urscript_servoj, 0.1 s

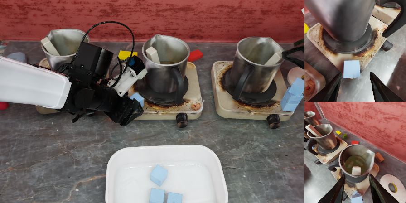R joints -17 96 72 -24 -46 -41, 440 -312 203, 65 54 -53, 66 -75 4, 47. L joints -25 104 55 1 15 15, 383 70 64, 46 -52 -72, -73 -68 2, 56. Camera -85 29 599, 67 -2 -74, 0 -100 2
servoj([-0.2902, 1.6827, 1.2584, -0.4123, -0.7949, -0.7072]) # right
rq_move(123) # right
servoj([-0.4443, 1.8144, 0.9542, 0.0257, 0.2694, 0.2541]) # left
rq_move(99) # left

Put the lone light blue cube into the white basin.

rq_move(120) # right
servoj([-0.4480, 1.8471, 0.9787, 0.0608, 0.2473, 0.2451]) # left
rq_move(98) # left
